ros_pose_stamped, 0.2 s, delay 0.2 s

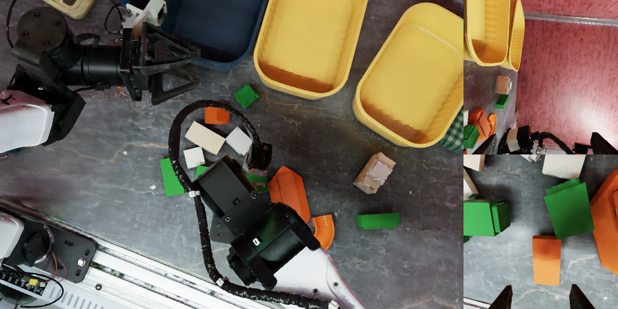R 165 -3 64, 7 13 -99, 21 -97 -11, 48. L 330 140 172, 36 -93 -4, 12 1 99, 81. Camera 154 22 743, 14 4 -99, 36 -93 2
right_pose: {position: {x: 0.1654, y: -0.0026, z: 0.0635}, orientation: {x: -0.992, y: -0.103, z: -0.040, w: 0.061}}
right_gripper: {position: 0.0477}
left_pose: {position: {x: 0.3305, y: 0.1402, z: 0.1724}, orientation: {x: 0.700, y: 0.169, z: 0.088, w: 0.688}}
left_gripper: {position: 0.0812}

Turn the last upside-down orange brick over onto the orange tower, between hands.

right_pose: {position: {x: 0.1657, y: -0.0028, z: 0.0635}, orientation: {x: -0.992, y: -0.103, z: -0.040, w: 0.061}}
right_gripper: {position: 0.0480}
left_pose: {position: {x: 0.3268, y: 0.1351, z: 0.1938}, orientation: {x: 0.697, y: 0.120, z: 0.107, w: 0.699}}
left_gripper: {position: 0.0822}
